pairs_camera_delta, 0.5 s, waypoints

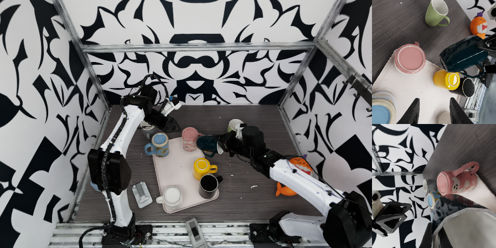R 136 62 808, -64 -24 73, 40 71 58, 9. L -44 20 817, 70 38 61, 55 25 -79, 42. Camera 893, 0 -62 -78

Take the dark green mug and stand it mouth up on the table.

R: position x=+65 y=+21 z=+9 rotation rx=-8.2 ry=+20.0 rz=-31.0 grip=-9 | L: position x=+27 y=+10 z=+86 rotation rx=+18.4 ry=-10.1 rz=+20.6 grip=+52
